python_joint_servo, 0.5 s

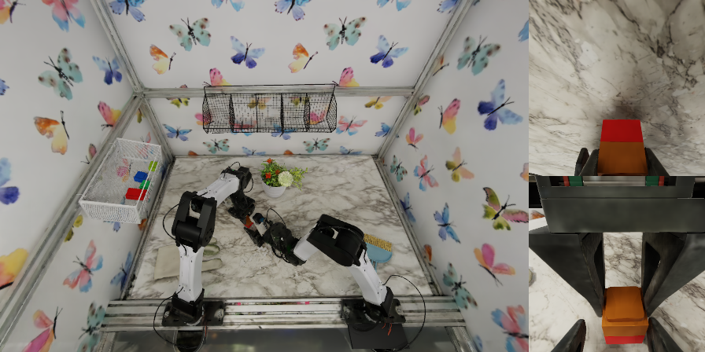R joints 55 130 52 62 4 1, 313 119 41, 61 75 -26, 77 -64 0, 53. L joints -21 121 92 -67 15 -72, 335 137 54, -18 -20 -96, 78 -63 -2, 31. Camera -117 65 897, 63 -1 -78, -1 -100 0
right.servo_j([0.965, 2.264, 0.909, 1.087, 0.067, 0.012])
right.gripper.move(0.053)
left.servo_j([-0.360, 2.115, 1.614, -1.169, 0.257, -1.251])
left.gripper.move(0.031)

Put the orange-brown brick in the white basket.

right.servo_j([0.960, 2.292, 0.924, 1.075, 0.056, 0.001])
right.gripper.move(0.054)
left.servo_j([-0.360, 2.095, 1.615, -1.176, 0.257, -1.251])
left.gripper.move(0.000)
